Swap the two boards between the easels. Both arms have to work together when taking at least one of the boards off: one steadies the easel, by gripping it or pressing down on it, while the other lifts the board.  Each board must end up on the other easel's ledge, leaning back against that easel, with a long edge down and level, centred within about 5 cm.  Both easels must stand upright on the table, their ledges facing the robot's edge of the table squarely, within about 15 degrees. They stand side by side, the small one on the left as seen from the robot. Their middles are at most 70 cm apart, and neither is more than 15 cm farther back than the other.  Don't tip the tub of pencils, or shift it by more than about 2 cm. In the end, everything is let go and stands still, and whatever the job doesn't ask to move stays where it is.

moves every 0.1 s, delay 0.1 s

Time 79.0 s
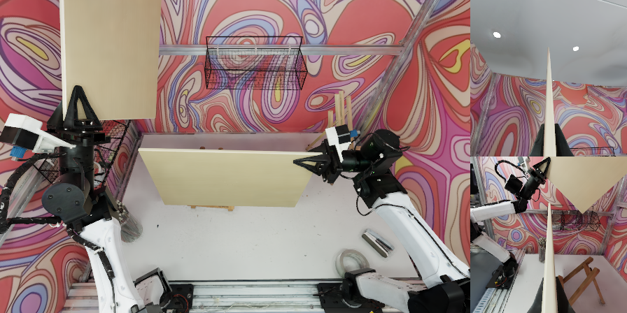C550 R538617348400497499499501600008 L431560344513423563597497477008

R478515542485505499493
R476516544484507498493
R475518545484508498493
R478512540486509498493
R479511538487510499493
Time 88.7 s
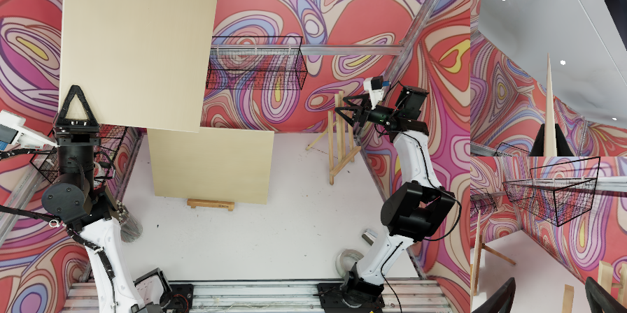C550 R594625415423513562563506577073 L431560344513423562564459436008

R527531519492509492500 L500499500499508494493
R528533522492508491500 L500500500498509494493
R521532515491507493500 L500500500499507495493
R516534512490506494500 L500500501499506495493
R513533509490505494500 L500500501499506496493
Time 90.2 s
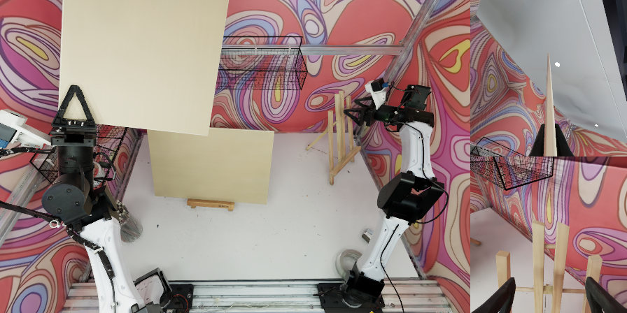C550 R608638427435530570572496569073 L431560344513423562551451429008

R501518500493501500500
R501517500493501500500
R500517499493501501500
R500518500493501501500
R500516500494501501500
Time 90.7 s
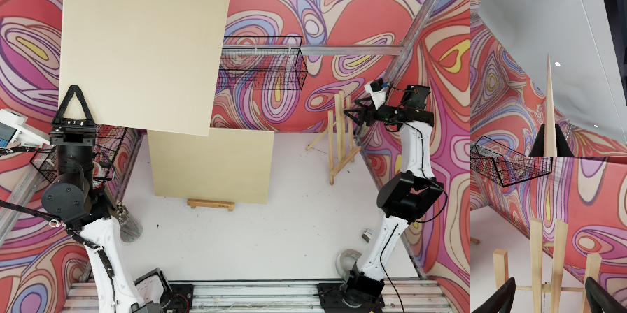C550 R608638427436531570572496569073 L431559344514423562550451429008

R501514500495501501500
R500511500496501501500
R500506500
hold
hold
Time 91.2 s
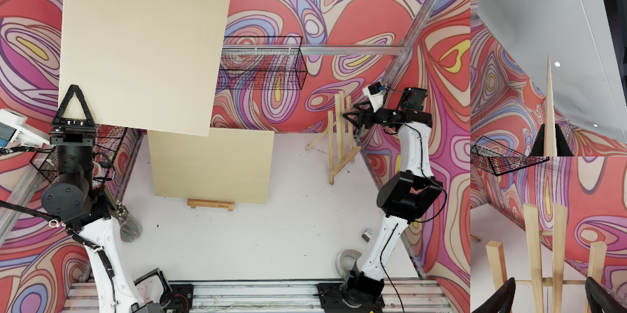C550 R609642427436535569573500568073 L431559344514423562550451429008

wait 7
R498499501
R496499503
R492500507501499500500
R488500511
R483502516501498500495
R479501520502499500495
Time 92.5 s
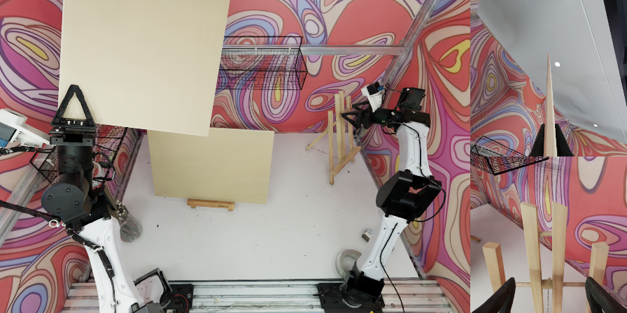C550 R607644429435535568573501568072 L431559344514423562550451429008

R481500519502499499493
R484499516
R490497513
R493497509
R496496506
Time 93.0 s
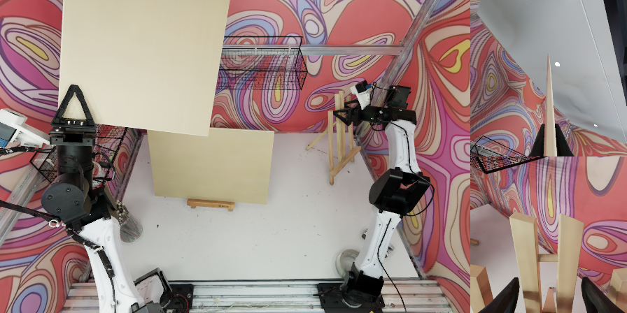C550 R602646434435535567572501569065 L431559344514423562550451429008

R496495504
R496494504503500500460
R496495503503500500460
R496496503502500500460
R496496501502500500460
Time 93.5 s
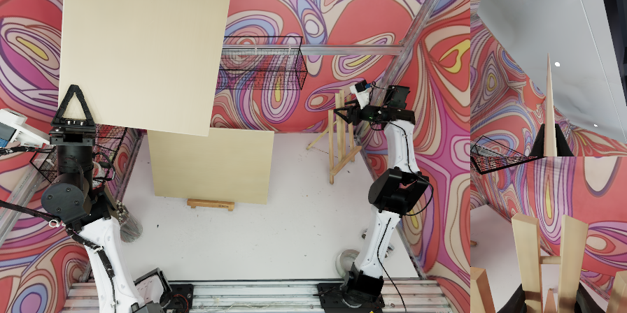C550 R602646435435534568573500569043 L431559344514423562550451429008

R496496500501500500460
R496496500501500500460
R496496497
R497496496
R496496492500502499490
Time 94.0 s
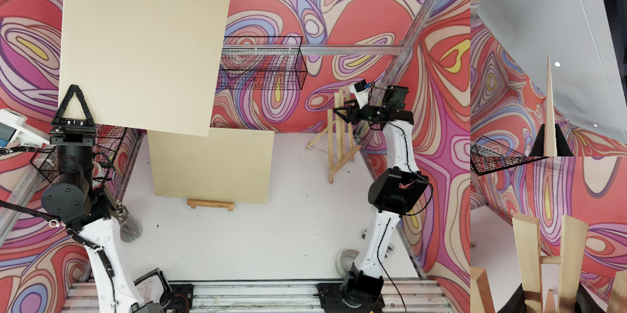C550 R601646436435533569573500569043 L431559344514423562550451429008

R495496488500503499490
R494496483500506500490
R495495481499507500490
R495495478499510500490
R496495478499511500490
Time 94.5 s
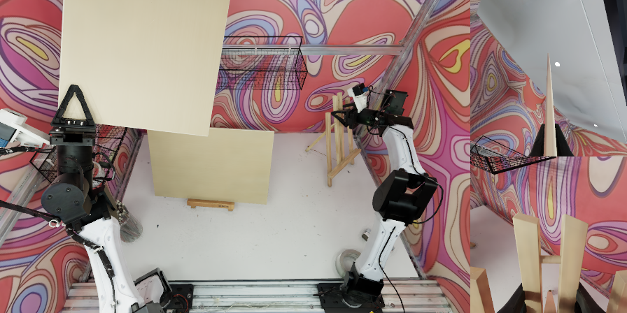C550 R598646430439533572576498565044 L431559344514423562550451429008

R495495473499513501490
R495495472499514501490
R495495468499516501490
R495495465499518501490
R496496462500519501490
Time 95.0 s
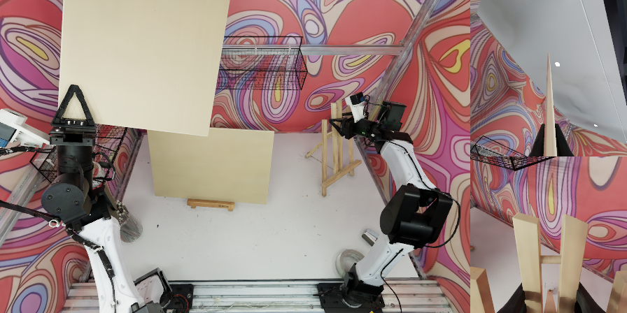C550 R593646416451534580585498553044 L431559344514423562550451429008

R497496460500520501490
R501495470500517501490
R502495471500518501490
R503495469500518501490
R502496467501518500490
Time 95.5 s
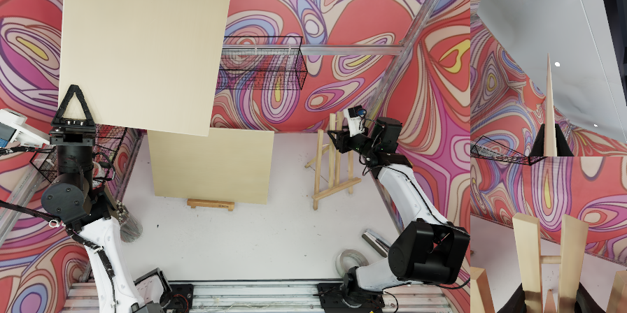C550 R589646401466534588593498537044 L431559344514423562550451429008

R503496464500518500490
R504495466501518500490
R505496469500517500490
R507495478500514500490
R509495483501513500490
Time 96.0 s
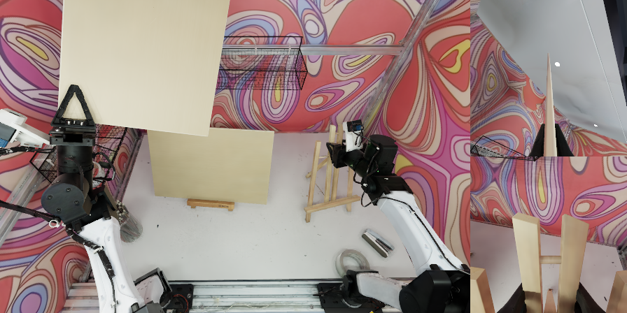C550 R585646387479535592597499522044 L431559344514423562550451429008

R509495485501512500490
R507495484501510499490
R507495486501509499490
R507495488501508499490
R507495490501508500490
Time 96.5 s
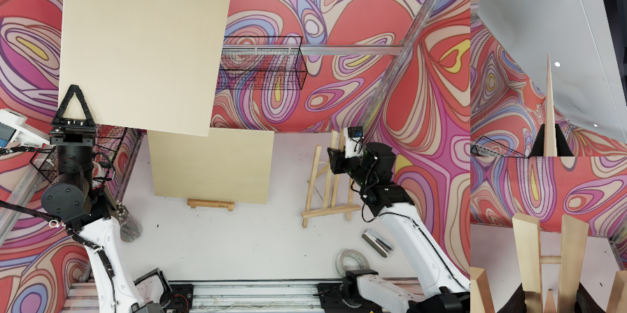C550 R585646381487535593599499514044 L431559344514423562550451429008

R507495490501507500490
R506495490501507500490
R506495490502506499490
R506495493502505499490
R507495496501504499490
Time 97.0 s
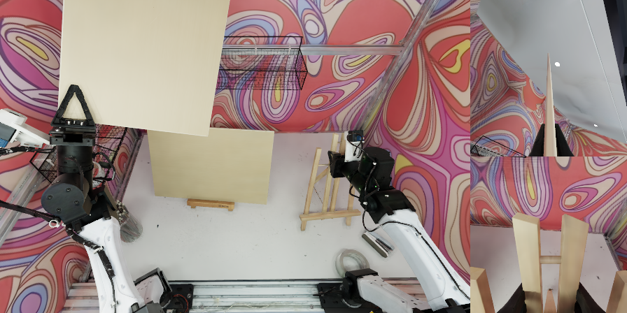C550 R585646378492535593600499510044 L431559344514423562550451429008

R507495499501504500490
R506495499501503499490
R506495499501503499527
R505495499501503499527
R505495499501503499524
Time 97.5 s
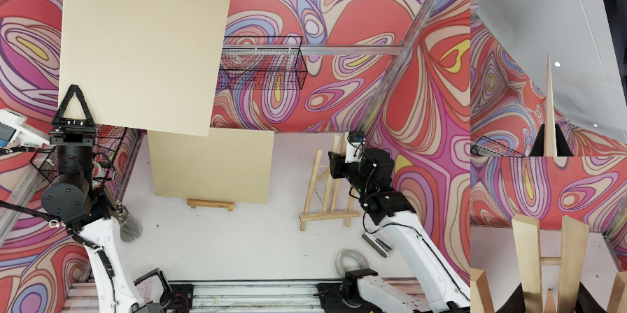C550 R586646378494535594600499507068 L431559344514423562550451429008

R503494500
R501494500
R500495500
R499495500
R499495500
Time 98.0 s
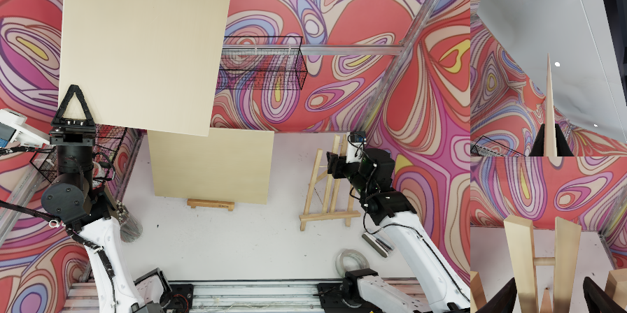C550 R587645377496535594600498505069 L431559344514423562550451429008

R499496501
R499498500
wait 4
R500500497
R500499493
R501494485502499500500 L506502502499501501493
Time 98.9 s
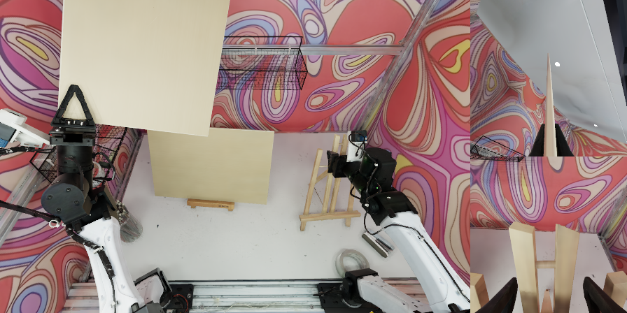C550 R587644377495533594600498506069 L431559344514423562550451429008

R501490478503499500500 L511504503499502502493
R501484477507500500500 L520507506498505505493
R500483479510500499500 L527511508498507507493
R500482486514500498500 L533515511497509509493
R500478493518500498500 L537520514495510510493
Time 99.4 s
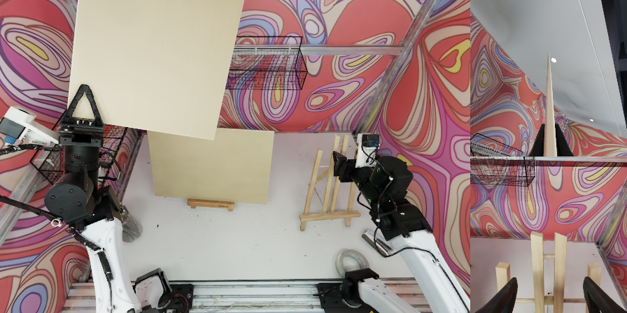C550 R586634367494520598600499507069 L439560344521423560548455425008

R499471497523501498500 L540523516495511512493
R497465497526501498500 L542525516495511513493
R497461494528501498500 L543526516495511514493
R498458492530501498500 L543527516495511514493
R500458488530502499500 L544528516495511514493
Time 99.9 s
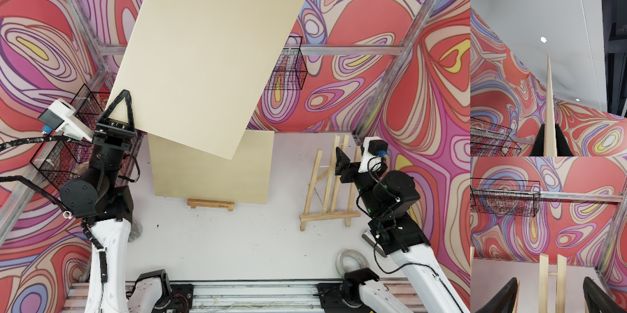C550 R584622365492492599600495507069 L455565347542429557541459419008

R499459484531502499500 L544530517495511514493
R500460479531502500500 L545531517495511514493
R501462475530502501500 L545531516496511514493
R503471480523502501500 L532525512497507511493
R504473476522503501500 L532525510498507511493
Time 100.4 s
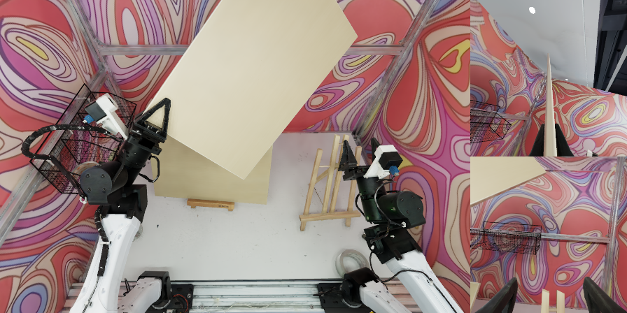C550 R584607356493457590600494505069 L472573350560438551533461414008

R504478474522503501500 L536525508499508512493
R502486479517502500500 L530521507499507509493
R504486475518503501500 L535524506499509511493
R505485471520503501500 L537525505499509511493
R504490475517503501500 L532521503500508510493
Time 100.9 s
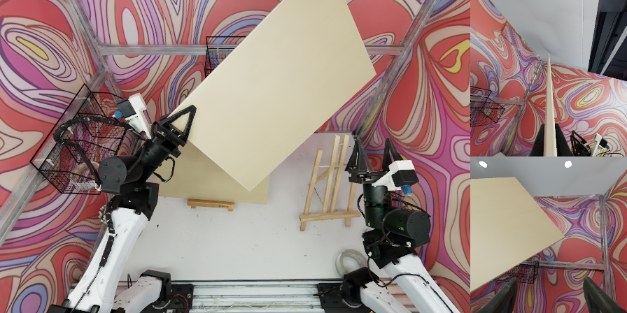C550 R584599347495436576600496503069 L484579353570446547529462412008

R505490471518503501500 L537523502500509510493
R505491467519503502500 L538523501501509511493
R505495471516503501500 L533519500502508509493
R506496472515503502500 L536520499502509510493
R506498473515503501500 L537519498504509510493
